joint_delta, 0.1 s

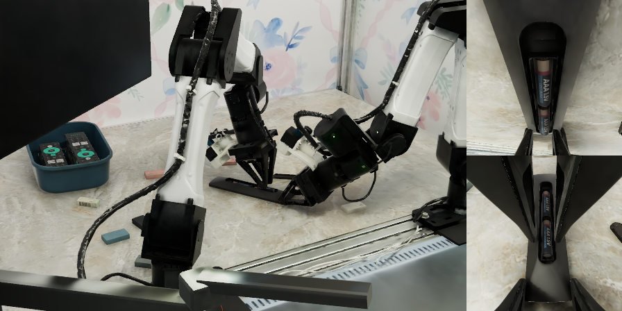R joints 67 90 20 28 26 22, 195 -35 17, 66 44 -61, 55 -83 0, 43. L joints -44 122 92 -64 19 -77, 240 -3 37, -28 -19 -94, 55 -84 1, 15. Camera -829 658 639, 80 -44 -40, -48 -88 1

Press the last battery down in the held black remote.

R500500500500500500489 L498491507497519494499
